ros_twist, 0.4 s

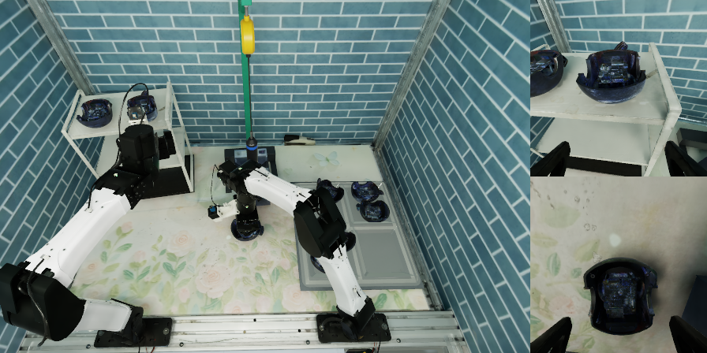R 311 3 82, -3 7 -100, 99 17 -2, 91. L 433 264 357, 93 28 -26, 27 -96 -5, 89. Camera -148 -47 896, 62 -2 -78, -2 -100 1

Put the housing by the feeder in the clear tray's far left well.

right_twist: {linear: {x: -0.001, y: 0.001, z: 0.000}, angular: {x: 0.00, y: 0.00, z: 0.00}}
right_gripper: {position: 0.092}
left_twist: {linear: {x: 0.000, y: 0.001, z: -0.001}, angular: {x: -0.01, y: 0.00, z: 0.01}}
left_gripper: {position: 0.090}
